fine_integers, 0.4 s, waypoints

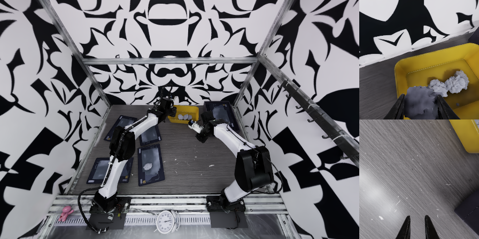R 357 -191 101, 28 22 -94, 76 -64 8, 20. L 585 -14 126, 76 -30 -58, -37 -93 0, 42. Camera -49 -55 801, 62 -1 -78, -1 -100 1
35685,-19088,10110,-27232,-12953,-5337,2032,58524,-1362,12583,26028,-5014,13440,4247

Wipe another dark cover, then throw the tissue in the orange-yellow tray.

35700,-19095,10111,-27236,-12953,-5342,2096,60392,-3048,12024,25274,-5375,14124,0
